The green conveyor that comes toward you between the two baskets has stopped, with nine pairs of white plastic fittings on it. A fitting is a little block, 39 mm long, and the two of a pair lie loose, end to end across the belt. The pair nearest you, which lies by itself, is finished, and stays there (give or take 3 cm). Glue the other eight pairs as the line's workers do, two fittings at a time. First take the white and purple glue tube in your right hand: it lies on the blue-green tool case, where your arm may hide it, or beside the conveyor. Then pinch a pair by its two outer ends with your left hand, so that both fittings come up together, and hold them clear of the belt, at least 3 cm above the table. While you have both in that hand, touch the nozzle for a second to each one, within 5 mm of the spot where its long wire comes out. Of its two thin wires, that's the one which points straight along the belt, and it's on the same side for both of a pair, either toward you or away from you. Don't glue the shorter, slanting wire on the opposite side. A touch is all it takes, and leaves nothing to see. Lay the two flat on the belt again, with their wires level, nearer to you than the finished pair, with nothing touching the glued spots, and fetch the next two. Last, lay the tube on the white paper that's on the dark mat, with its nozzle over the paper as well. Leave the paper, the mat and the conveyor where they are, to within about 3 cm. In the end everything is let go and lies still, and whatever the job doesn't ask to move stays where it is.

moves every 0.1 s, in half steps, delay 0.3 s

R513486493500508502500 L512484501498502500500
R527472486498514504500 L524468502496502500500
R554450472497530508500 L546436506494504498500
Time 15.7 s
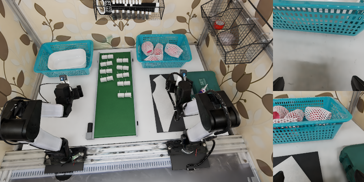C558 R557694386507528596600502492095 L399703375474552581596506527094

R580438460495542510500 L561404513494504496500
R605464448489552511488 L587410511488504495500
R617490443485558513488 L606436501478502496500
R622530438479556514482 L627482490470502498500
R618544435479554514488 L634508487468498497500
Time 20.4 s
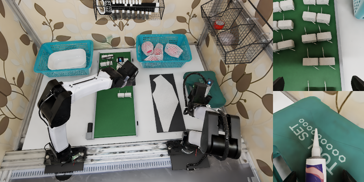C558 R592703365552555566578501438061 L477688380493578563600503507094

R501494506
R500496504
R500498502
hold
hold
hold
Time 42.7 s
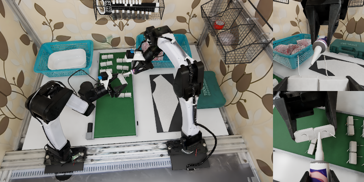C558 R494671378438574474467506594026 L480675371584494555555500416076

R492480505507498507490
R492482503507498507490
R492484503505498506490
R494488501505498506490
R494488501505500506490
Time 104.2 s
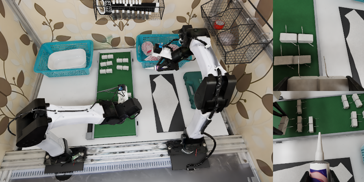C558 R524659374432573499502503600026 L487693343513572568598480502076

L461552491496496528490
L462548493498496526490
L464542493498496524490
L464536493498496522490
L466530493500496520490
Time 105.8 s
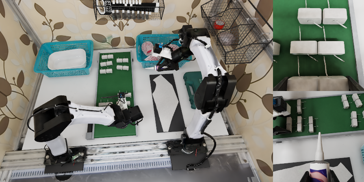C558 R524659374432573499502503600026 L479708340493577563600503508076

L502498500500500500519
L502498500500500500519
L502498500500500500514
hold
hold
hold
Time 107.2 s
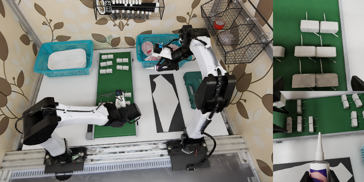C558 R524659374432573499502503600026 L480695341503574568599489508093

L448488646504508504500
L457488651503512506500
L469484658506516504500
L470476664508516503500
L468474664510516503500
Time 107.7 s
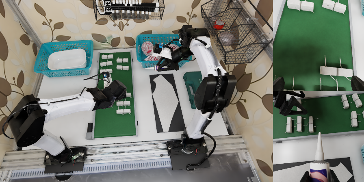C558 R524659374432573499502503600026 L464691365496572570598489517093

L464474664510516503500
L470490648508516503500
L473504632504516502500
L488522593500516502500
L499530564496514500500
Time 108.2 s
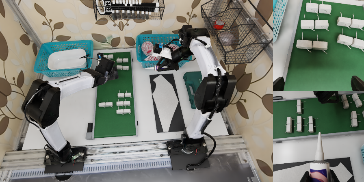C558 R524659374432573499502503600026 L451691399490571570598496518093

L509516537498512498500
L514498525502512496500
L510486519504510494500
L509482517506508495500
L508482519507506493500
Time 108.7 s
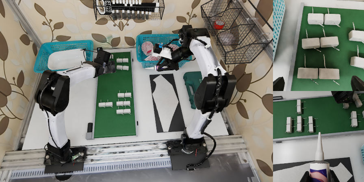C558 R524659374432573499502503600026 L447697409489573567599500515093

L506482519507506493500
L507482517506504495500
L507484515506502495500
L507490509504502496500
L504494504
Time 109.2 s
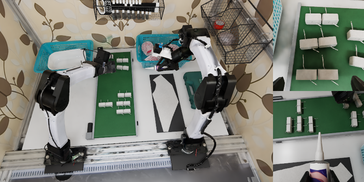C558 R524659374432573499502503600026 L448697410492574567599499513093

hold
hold
hold
hold
L496514504498498502500
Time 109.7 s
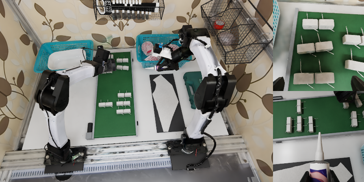C558 R524659374432573499502503600026 L449695412494572569599497511093

L494530505494498503500
L494544505492498505500
L492556501488498505500
L492550497490498505500
L494540496492500505500
L496530496492500503500
L497530494492500503500
L497530494492500503500
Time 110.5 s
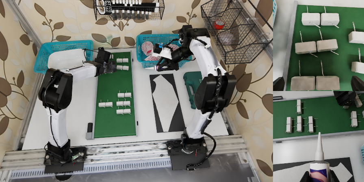C558 R524659374432573499502503600026 L448702413492575566599499512093

L495534490492500505500
L495536490492500505500
L495536490492500503500
L495530490492500503500
L495524492494498503500
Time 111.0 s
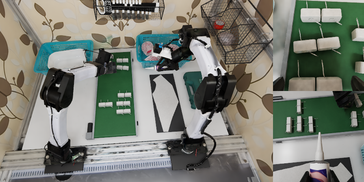C558 R524659375432573499502503600026 L448705413492576565599500512093

L497522492494498503500
L497520492494500503500
L495520492494500503500
L497516492
L497512494
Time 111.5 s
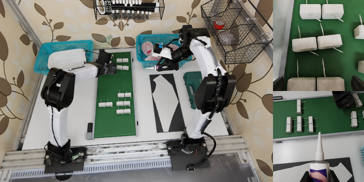C558 R524659375432573499502503600026 L448706413492576564599501512093

L497508494
L498504496
hold
hold
hold
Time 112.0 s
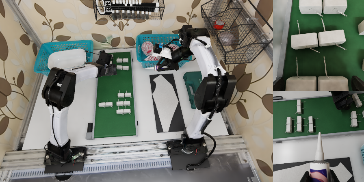C558 R524659375432573499502503600026 L447708412491578562599502512093

hold
L500500500502500500467
L500500500500500500467
L498500500500498500482
L500500500500500500485
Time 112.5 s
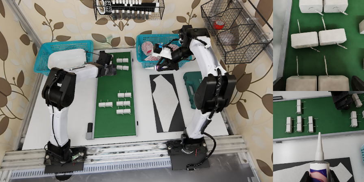C558 R524659375432573499502503600026 L447708412491578562599502512086

L500500500500500500485
L500500500502498500485
L500480502504500498490
L502460504508500497490
L503428506515500493490
L503394508523500490490
L512362499533506485490
L521346490542514481490
L539370465548532478490
L558402449552548476490
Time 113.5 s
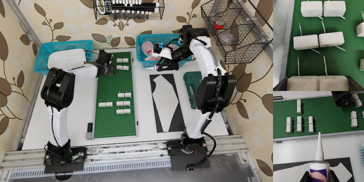C558 R524659375432573499502503600026 L447702412492575565599500512076

L574428436554560476490
L589428437558566475490
L595412442565570471490
L597394442569570470490
L595386438573572468490
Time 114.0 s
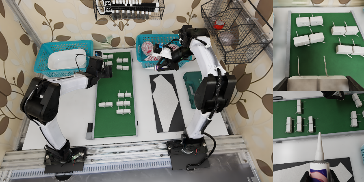C558 R524659375432573499502503600026 L450693401511562578599491493076

L596384432573572468490
L595388422573574468490
L593388415573574468490
R485500491500494500490 L587396415569570470490
R467500483500488500490 L579414414562566473490
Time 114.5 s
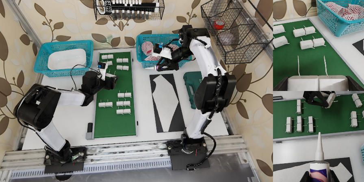C558 R524659375432573499502503600026 L463690388548537580588486454076

R437502467502478502490 L563430423552556478490
R410504452504468502490 L550436434546546482490
R399514456510466505490 L532444450535532487490
R401522462516470505490 L523454462525522490490
R419534481514478505490 L514466471519516494490
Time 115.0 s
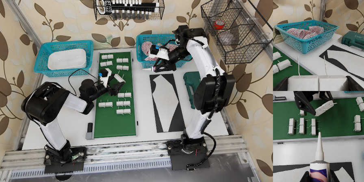C558 R516659371432573494492502600026 L476680376578505563563493423076

R434534497512486505490 L510478475512512495490
R459534513506494502490 L510484477510510497490
R476544520498498500490 L508488479508510499490
R489540515494500498490 L507490483506508499490
R494528505 L505492490504506498490
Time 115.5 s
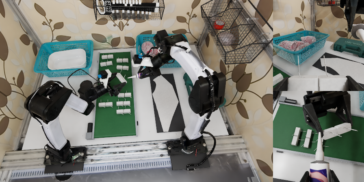C558 R501664367432572487476495597026 L478676373581497558558498419076

R496512498 L502494494
R498506496
R499506494
R499506494
R499506492
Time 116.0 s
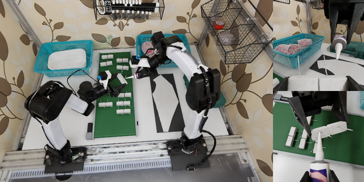C558 R499668370432572486476496597026 L479674371584494555555500416076

R499504494
R499500494
R500498498
hold
hold
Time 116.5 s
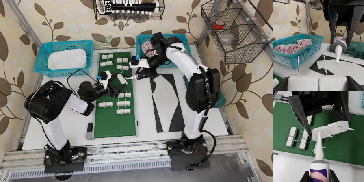C558 R499669369433572485476498597026 L479674371584494554555500416076

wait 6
R498498502
R494500505
R491506509500498500490
R489510511
R489516511496498498490
R489522513494498498490
R491524513494498498490
R493526513492498497490
R493524511494498498490
R493522511494500498490
R493522509492500497490
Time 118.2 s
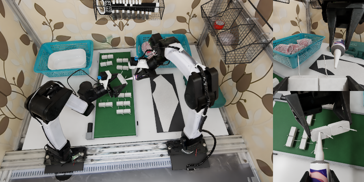C558 R498671369433573484475499597026 L479674371584494554555500416076

R493518509494500498490
R493518509
R495514510
R495512508
R495512508
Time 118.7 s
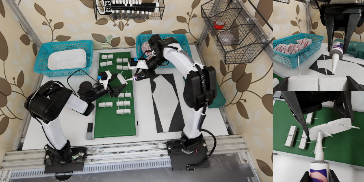C558 R498673370434573482475501597026 L479674371584494554555500416076

R493512507
R495510508
R496504506
L500496502
L500496502
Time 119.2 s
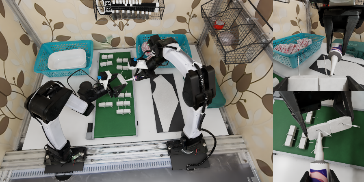C558 R497675370435573481475502597026 L479675371584495555555500416076

L500496502
L500496502
L500496502
L500496502
L500496502
L500496502
L500496502
L500496502
L500496502
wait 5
R502484496504500502490
R502468494510500505490
R505442488517500507490
R509414483525500512490
R503406492527498512490
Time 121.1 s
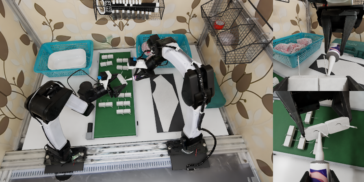C558 R497675371435573481475503597026 L479675371584495555555499416076

R496416506527498512490 L500510498
R486448523519498510490 L500512498
R481474533513498507490 L500510498
R481504535504498502490 L498510498
R481530535498498500490 L498510498
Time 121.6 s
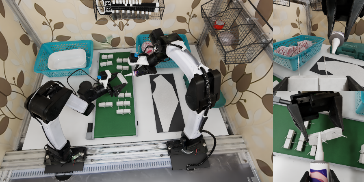C558 R497663371431572489475491596026 L480673371584493554555501416076

R486542525492498497490 L498510498
R488538519494498498490 L500510498
R493516515 L500508498
R495500510 L498506498
R497490508506500502490 L498506498
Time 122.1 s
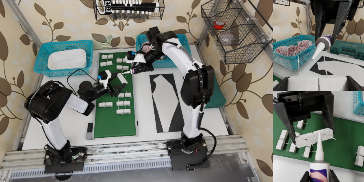C558 R494668376432572486474494597026 L480673371584493554555500416076

R497490508506500502490
R498490506506500502490
R498492506506500502490
R498492506506500502490
R498492506506500502490
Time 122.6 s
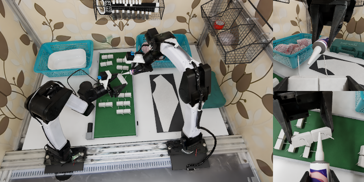C558 R493669377433572486474495597026 L479674371584494554555500416076

R500492506
R500494504
R500494502
R500494500
R500494498
R502496498
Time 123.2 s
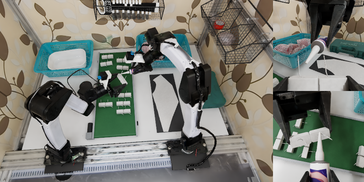C558 R493669378432572487474494596026 L479674371584494554555500416076

R502496498
R502496498
R502496498
R502496498
hold
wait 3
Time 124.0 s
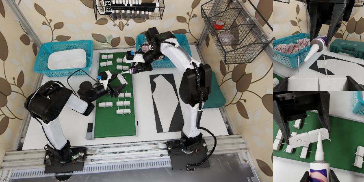C558 R493668378432572488474492596026 L479674371584494554555500416076

R498506502
R496508504
R493514507496498500490
R491520509
R491526509494498498490
R491534509492498497490
R491538509490498497490
R491538507490498497490
R491536507492498497490
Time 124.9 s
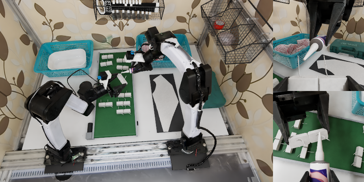C558 R493668378432572488474492596026 L479674371584494554555500416076

R491534507492498497490
R491534507492498497490
R491532507492498497490
R492528505492498497490
R492524505494498498490
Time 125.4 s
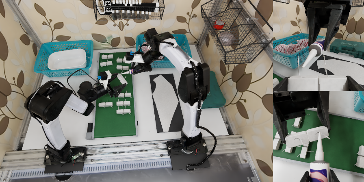C558 R492671379433572486474495596026 L479674371584494554555500416076

R494522503
R494522503
R494522503494498498490
R494520501
R498512500
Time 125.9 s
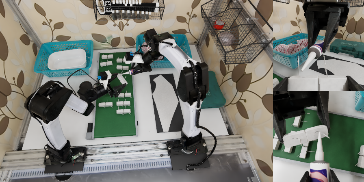C558 R492672379433573485474496597026 L479674371584494554555500416076

R500504498
L500496500
L500496500
L500496500
L500496500
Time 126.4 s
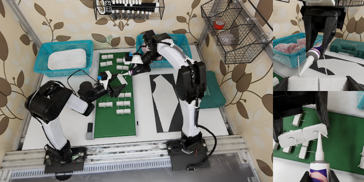C558 R492675380434573483474498596026 L479675371584495555555499416076

L500496500
L500496500
L500496500
L500496500
L500496500
L500496500
L500496500
L500496500
hold
L500496500
L500496500
R500484496504500502490
R502468494510500505490
R505436488517500507490
R507406483525500512490
R543396490527502512490
R578402498525502512490
R617438496506516504490
R643464494490532499490
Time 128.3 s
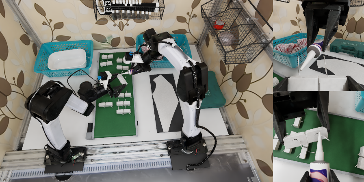C558 R492668378432572487473491596026 L479675371584495555555499416076

R634476479480538496490 L497500494494492501490
R615478463476538496490 L491504487488486503490
R583480465480532496490 L480516472473474506490
R563486467482528497490 L473534464461464509490
R538488475488518499490 L463550459447450512490
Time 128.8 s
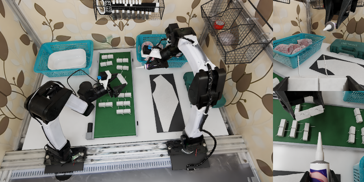C558 R514662379431572497488494599026 L479674370583494556556500417076

R524490482494512500490 L455562460439442513490
R517490487498508500490 L445574461432434516490
R513490487500506500490 L435590462426430520490
R513488489500506500490 L427604462422428524490
R513488489500506500490 L421612457419426527490
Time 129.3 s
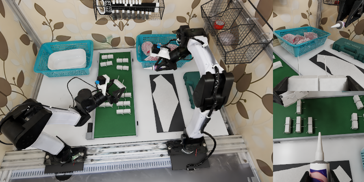C558 R522661376432573498499503600026 L477671359571506571571486431076

R511488493 L421604455423426530490
R506492495 L420588449427426528490
R502498496 L416590449433430531490
L410596448439434535490
L413610457452450542490
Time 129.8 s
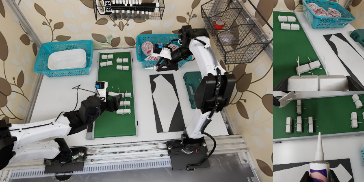C558 R524659375432573499501503600026 L470679349543541581590469468076

L423618463462466547490
L432610472470480548490
L446596479476488544490
L455574484483492537490
L461558487487494531490
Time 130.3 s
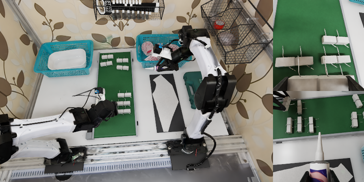C558 R524659374432573499502503600026 L461694341512569571598480503076

L465546489492496527490
L465542489492496525490
L467536491494496524490
L469528491496496520490
L470522494496496520490
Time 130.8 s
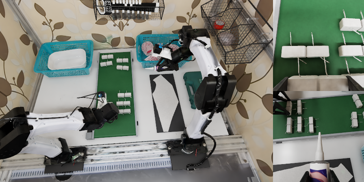C558 R524659374432573499502503600026 L458704340501576565600493506076

L470522494497496518490
L470522494497496518490
L470520494497496518490
L472518494497496516490
L478512494499498512490
L486506497499498508490
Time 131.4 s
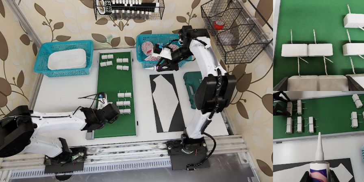C558 R524659374432573499502503600026 L457706339498577564600497507076

L492502497
hold
hold
L506498500
L506498500
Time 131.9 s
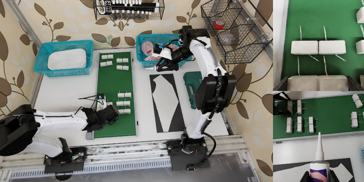C558 R524659374432573499502503600026 L453708338492578563600504509076

L504498500
L504498500
L504498502
L504498502
L504498502
L504498502
L504498502500500498519
L504498502500502498519
L504498502500502498514
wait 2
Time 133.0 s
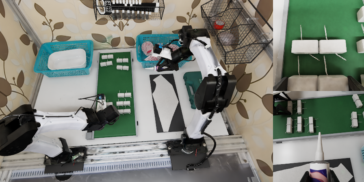C558 R524659374432573499502503600026 L453708338492578563600504508093

hold
L502480498505500492500
L502462498509500483500
L502428500517500469500
L498408500521500462500
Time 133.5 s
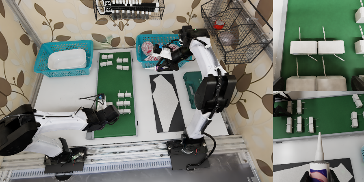C558 R524659374432573499502503600026 L454708339493577563600503508093

L505414537521502468500
L514432573516506477500
L528466623506510495500
L552476653504516502500
L570478672503522506500
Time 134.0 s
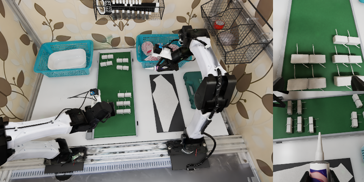C558 R524659374432573499502503600026 L455691344507568573598480508093

L576480675503526508500
L572478675503526508500
L566480672503526508500
L560486670501524510500
L555494665499522514500
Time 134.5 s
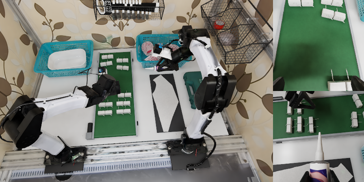C558 R524659374432573499502503600026 L463689378506569572599487504093

L546516646495520516500
L540536626491518517500
L523558580485514515500
L514570547481510512500
L503558514483508509500
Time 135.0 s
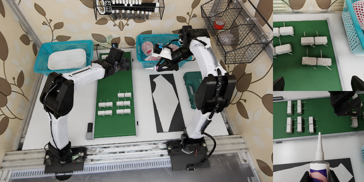C558 R524659374432573499502503600026 L473686411508566574600493496093

L502536502488506503500
L500516498494504500500
L502508502
L502506504
L502506504
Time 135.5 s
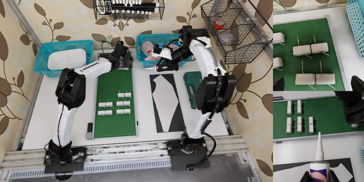C558 R524659374432573499502503600026 L475695419506572569600500492093

L502506504
L502504504
L502504504
L502504502
hold
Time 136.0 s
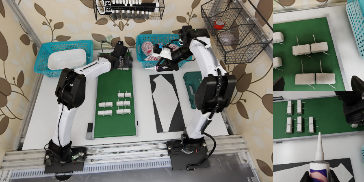C558 R524659374432573499502503600026 L475695419507573568600499491093

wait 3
L498514504498498502500
L496530504496498504500
L494544503494498505500
L492546499492498505500
L494532500494498503500
